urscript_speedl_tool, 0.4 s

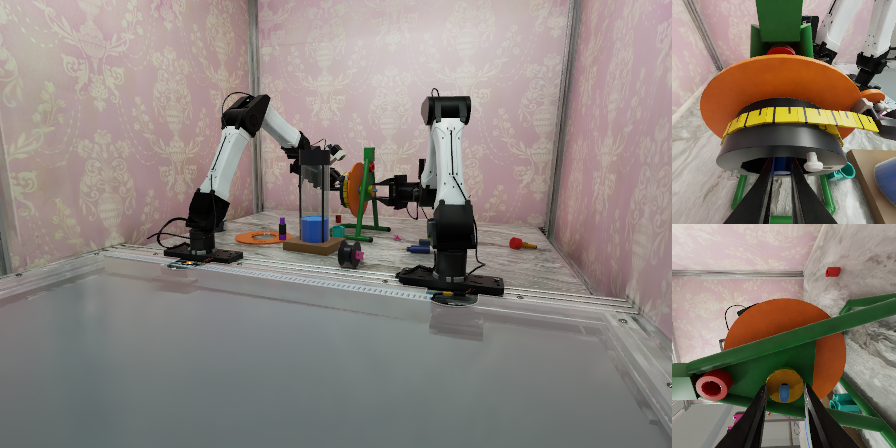R 125 126 1210, -82 3 57, 2 100 -2, 37. L 32 120 1257, 85 35 -39, -41 1 -91, 16. Camera 273, 0 19 98, 100 0 0

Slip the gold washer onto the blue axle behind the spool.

speedl(in_tool([0.000, 0.000, 0.000, 0.02, -0.12, 0.00]), a=5) # right
rq_move(255) # right
speedl(in_tool([0.000, 0.000, 0.000, 0.00, 0.00, 0.00]), a=5) # left
rq_move(255) # left
